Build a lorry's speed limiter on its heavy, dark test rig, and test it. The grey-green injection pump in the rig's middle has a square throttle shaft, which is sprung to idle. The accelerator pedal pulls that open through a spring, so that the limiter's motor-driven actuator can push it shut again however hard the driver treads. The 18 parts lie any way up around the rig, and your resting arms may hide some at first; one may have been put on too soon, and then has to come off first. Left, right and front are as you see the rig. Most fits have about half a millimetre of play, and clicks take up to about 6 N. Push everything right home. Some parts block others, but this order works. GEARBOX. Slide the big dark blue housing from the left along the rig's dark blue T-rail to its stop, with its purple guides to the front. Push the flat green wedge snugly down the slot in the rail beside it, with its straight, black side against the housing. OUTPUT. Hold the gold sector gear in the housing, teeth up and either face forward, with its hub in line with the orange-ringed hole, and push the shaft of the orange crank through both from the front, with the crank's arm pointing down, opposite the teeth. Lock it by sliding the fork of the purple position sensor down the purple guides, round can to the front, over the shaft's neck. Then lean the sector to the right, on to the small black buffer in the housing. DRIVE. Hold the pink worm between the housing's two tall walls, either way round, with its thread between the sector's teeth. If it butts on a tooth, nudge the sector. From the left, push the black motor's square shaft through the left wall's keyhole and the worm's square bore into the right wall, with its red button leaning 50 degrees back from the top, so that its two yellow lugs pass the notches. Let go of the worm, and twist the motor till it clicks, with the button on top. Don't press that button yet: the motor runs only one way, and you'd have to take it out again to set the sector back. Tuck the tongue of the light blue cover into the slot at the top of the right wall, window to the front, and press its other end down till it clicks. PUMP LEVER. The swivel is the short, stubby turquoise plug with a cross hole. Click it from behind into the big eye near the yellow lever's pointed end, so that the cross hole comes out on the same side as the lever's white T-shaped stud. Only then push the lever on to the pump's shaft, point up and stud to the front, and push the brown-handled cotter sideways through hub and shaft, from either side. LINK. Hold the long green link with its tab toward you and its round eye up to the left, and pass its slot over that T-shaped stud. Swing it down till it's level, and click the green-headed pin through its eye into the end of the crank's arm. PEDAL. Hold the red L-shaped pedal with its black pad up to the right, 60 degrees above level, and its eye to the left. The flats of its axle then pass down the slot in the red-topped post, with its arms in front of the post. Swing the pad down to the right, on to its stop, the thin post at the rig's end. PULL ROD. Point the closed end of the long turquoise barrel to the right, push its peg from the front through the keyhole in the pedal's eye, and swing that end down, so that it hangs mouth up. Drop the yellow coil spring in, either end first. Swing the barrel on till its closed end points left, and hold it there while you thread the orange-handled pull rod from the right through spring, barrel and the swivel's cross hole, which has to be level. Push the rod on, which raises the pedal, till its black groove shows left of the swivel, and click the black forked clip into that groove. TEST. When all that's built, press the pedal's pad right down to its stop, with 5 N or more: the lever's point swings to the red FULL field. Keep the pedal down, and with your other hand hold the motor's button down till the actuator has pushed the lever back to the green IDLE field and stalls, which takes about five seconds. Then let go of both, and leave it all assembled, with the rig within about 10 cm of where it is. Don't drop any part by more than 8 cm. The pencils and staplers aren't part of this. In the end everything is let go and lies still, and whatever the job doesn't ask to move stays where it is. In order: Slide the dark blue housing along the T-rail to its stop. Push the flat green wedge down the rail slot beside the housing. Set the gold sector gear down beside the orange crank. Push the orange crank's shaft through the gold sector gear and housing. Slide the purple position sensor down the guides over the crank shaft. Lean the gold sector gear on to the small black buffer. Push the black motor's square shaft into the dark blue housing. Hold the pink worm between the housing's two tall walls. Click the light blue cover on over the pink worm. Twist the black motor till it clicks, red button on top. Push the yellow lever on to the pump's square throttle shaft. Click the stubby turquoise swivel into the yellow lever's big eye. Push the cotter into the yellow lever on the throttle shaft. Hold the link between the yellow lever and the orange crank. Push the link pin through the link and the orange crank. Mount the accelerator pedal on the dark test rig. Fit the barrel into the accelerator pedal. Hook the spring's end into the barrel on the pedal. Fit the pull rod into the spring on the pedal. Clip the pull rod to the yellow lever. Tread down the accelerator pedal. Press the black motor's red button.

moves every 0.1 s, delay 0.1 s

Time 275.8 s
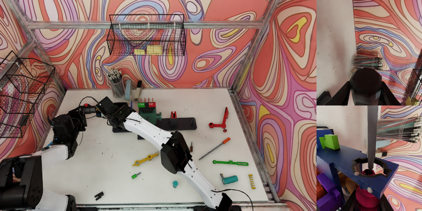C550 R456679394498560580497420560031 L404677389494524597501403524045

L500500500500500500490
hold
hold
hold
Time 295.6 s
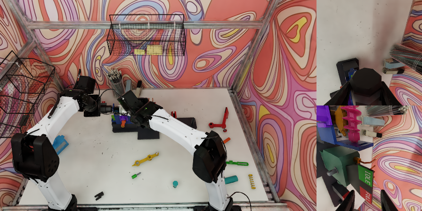C550 R481662385498561580497420561039 L424677391499588547495453588045

L510500500
L510500501
L510500501
L510500501
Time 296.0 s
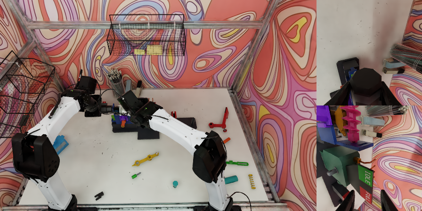C550 R481662385498561580497420561039 L425678391498588547495453588045

L506499501
L503499501
L501499501501500500490
L499499501
hold
L498500501501499500490
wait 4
L512499501501503497490
L524498501502506495490
L529496502503507493490
L535495503504509492490
L534492508507508492490
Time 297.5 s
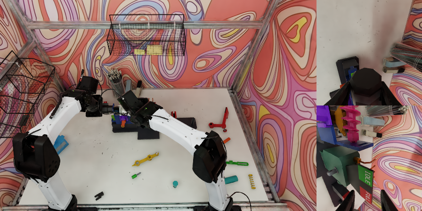C550 R481662385498561580497420561039 L426677391498588548496452588045

L532489513511508493490
L533484516520508493490
L533480519529508492490
L532477519535508493490
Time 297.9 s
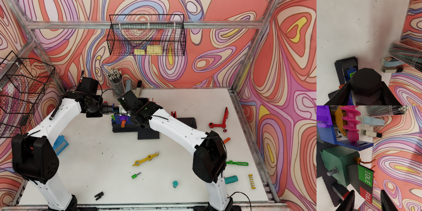C550 R481662385498561580497420561039 L426677391497585552496448585045

L532475518536508493490
L529474517537508494490
L527473516537507494490
L525471515537507495490
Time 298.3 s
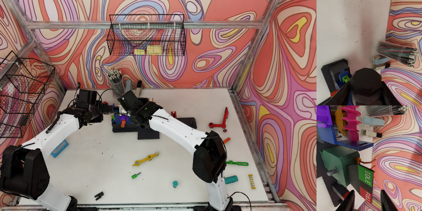C550 R481662385498561580497420561039 L426678391497572570497430572045

L523469513538507496490
L521468511538506496490
L519466510539505496490
L516465508539505497490
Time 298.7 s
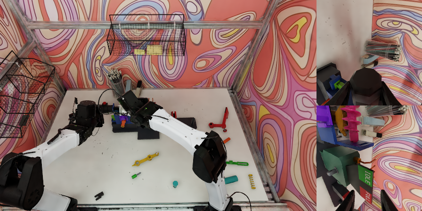C550 R481662385498561580497420561039 L426678391496548587497413548045

L513464505539504497490
L510471504535503498490
L506478502531502499490
L505490501520502500490
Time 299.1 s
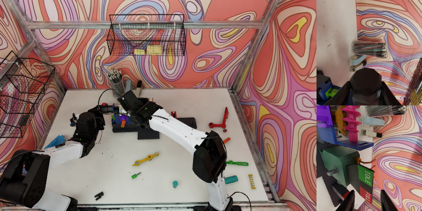C550 R481662385498561580497420561039 L426678391495525597499403525045

L504502500509502501490
L501501500502500500490
L497500501499499500490
L497500501
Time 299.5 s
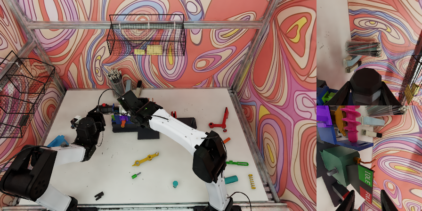C550 R481662385498561580497420561039 L426678391495516599499401516045

L498500501
hold
hold
L501499501500500500514
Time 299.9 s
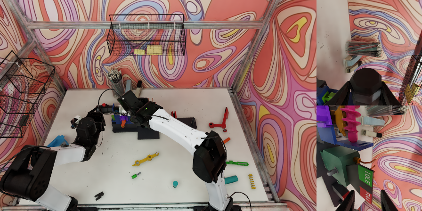C550 R481662385498561580497420561039 L426678391495516599499401516045

L501498501501501500514
L500499500501500500511
L500501500500500501500
L501501493
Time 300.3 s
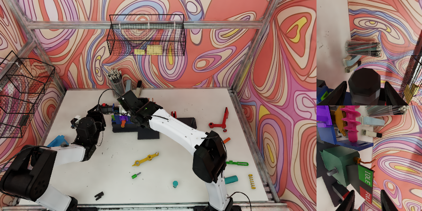C550 R481662385498561580497420561039 L426678391495516599498401516058

L501501486499500501500
L500500477
L501499470
L501498471
L500499474500499501500
